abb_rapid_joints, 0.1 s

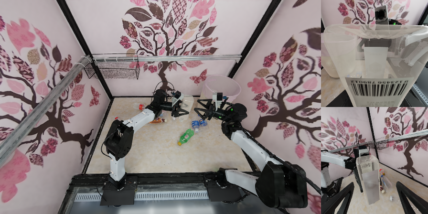R joints -2 72 44 36 -62 19, 335 -166 340, 48 87 6, 86 -46 -20, 88. L joints -33 113 88 17 66 0, 342 -106 298, -16 -98 -7, -98 15 12, 54. Camera -55 59 799, 64 -1 -77, -2 -100 0
T_ROB_R: MoveAbsJ [-1.6,71.5,43.6,36.0,-62.4,19.0], vmax, fine, tool0;
T_ROB_R: g_MoveTo 87.8;
T_ROB_L: MoveAbsJ [-33.3,112.9,87.6,17.2,66.3,0.1], vmax, fine, tool0;
T_ROB_L: g_MoveTo 54.0;

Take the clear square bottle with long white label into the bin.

T_ROB_R: MoveAbsJ [6.2,71.1,48.8,25.6,-53.8,10.3], vmax, fine, tool0;
T_ROB_R: g_MoveTo 89.1;
T_ROB_L: g_MoveTo 34.4;
